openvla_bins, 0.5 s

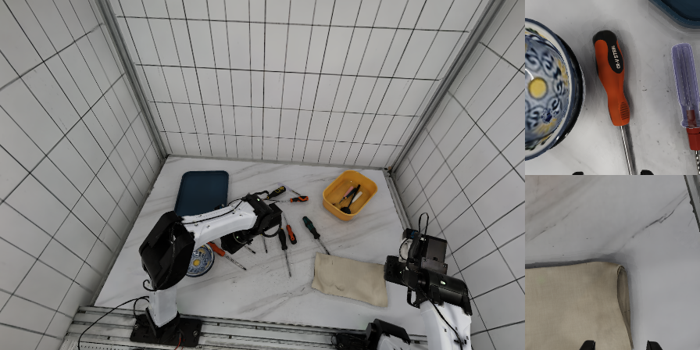R 395 275 697, 21 23 95, 95 19 -26, 30. L -115 231 798, -49 48 73, 65 -36 67, 32. Camera 857, 2 -67 -74

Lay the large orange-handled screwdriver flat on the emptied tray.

155 124 134 125 127 136 83 128 128 127 128 127 128 91
